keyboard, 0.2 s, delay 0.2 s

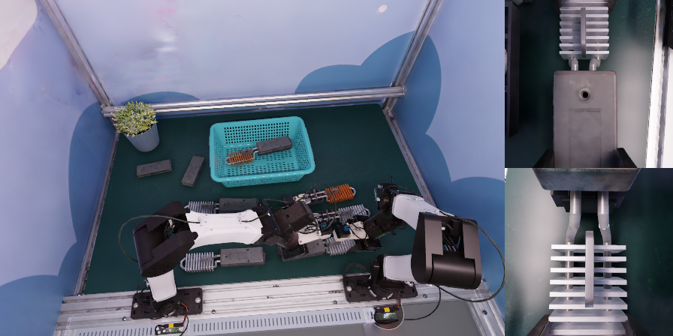R 271 912 345, -52 85 -8, -17 -1 99, 53. L 121 867 318, 48 87 8, 17 0 -99, 45. Camera 936, -2 82 57, 100 3 0

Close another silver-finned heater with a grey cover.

R> x17 L> a6 f9 s1 k1 j1 x16
